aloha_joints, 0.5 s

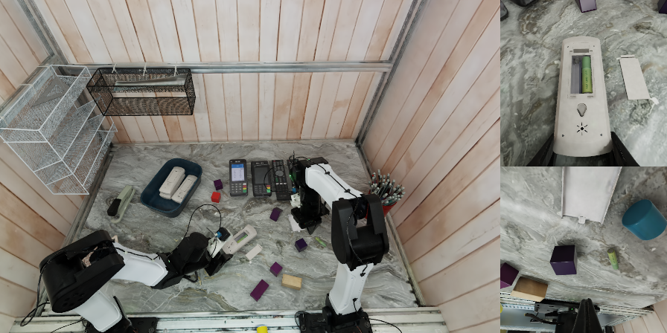R joints 11 105 79 -82 3 -9, 259 -262 86, -29 -11 -95, 35 -94 0, 0. L joints -51 95 24 32 0 0, 228 17 13, 48 -61 -63, -79 -61 0, 49. Camera -138 -68 891, 64 -1 -77, -2 -100 -1
[-0.892, 1.655, 0.419, 0.560, 0.002, 0.001, 0.52, 0.199, 1.832, 1.384, -1.425, 0.057, -0.150, 0.00]

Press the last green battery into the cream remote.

[-0.892, 1.655, 0.419, 0.560, 0.002, 0.001, 0.45, 0.105, 1.776, 1.251, -1.254, 0.142, -0.561, 0.00]
